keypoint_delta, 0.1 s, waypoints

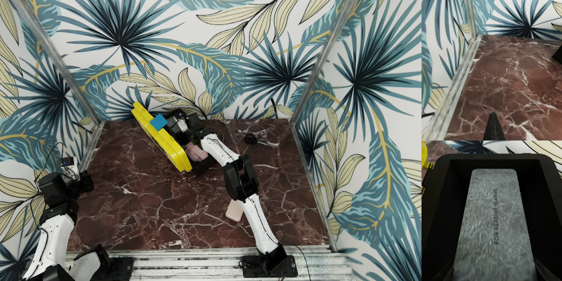R -138 810 649, -50 65 57, 75 0 66, 65. L -498 744 392, -15 48 86, 98 0 18, 0. Camera 925, 0 80 60, 100 0 0

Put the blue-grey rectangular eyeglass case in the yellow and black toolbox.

R496518503510505504494505490 L500499500500501501500501501
